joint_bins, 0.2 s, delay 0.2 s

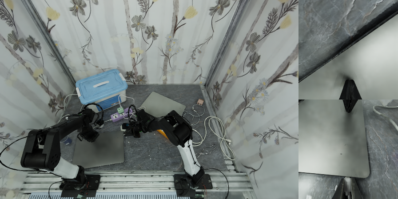R joints 39 124 66 7 -47 -48, 279 87 13, -15 83 -54, 97 22 7, 10. L joints -3 89 48 -51 1 24, 235 292 27, -3 0 -100, -49 -87 1, 0. Camera -127 -68 887, 63 0 -78, 0 -100 0

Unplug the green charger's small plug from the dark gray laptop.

127 127 127 127 129 131 0 128 131 125 128 126 128 0
